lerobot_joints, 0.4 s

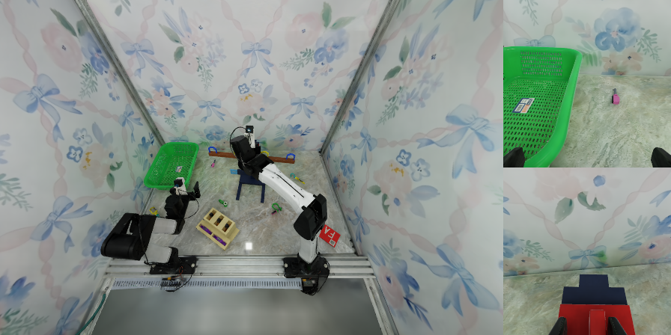R joints 43 106 109 -32 45 21, 454 -50 354, 93 -10 -35, -11 -99 1, 29. L joints -5 84 12 66 -7 -1, 368 289 145, 99 2 -11, 3 -100 2, 93. Camera -121 -56 898, 63 0 -78, 0 -100 0
{"right_j1.pos": 43.0, "right_j2.pos": 105.9, "right_j3.pos": 108.8, "right_j4.pos": -31.6, "right_j5.pos": 45.3, "right_j6.pos": 20.9, "right_grip.pos": 32, "left_j1.pos": -5.4, "left_j2.pos": 84.3, "left_j3.pos": 12.2, "left_j4.pos": 65.9, "left_j5.pos": -6.9, "left_j6.pos": -1.4, "left_grip.pos": 100}

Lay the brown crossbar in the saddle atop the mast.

{"right_j1.pos": 47.6, "right_j2.pos": 100.3, "right_j3.pos": 105.9, "right_j4.pos": -36.5, "right_j5.pos": 49.6, "right_j6.pos": 24.5, "right_grip.pos": 32, "left_j1.pos": -5.4, "left_j2.pos": 84.3, "left_j3.pos": 12.2, "left_j4.pos": 65.9, "left_j5.pos": -6.9, "left_j6.pos": -1.4, "left_grip.pos": 100}
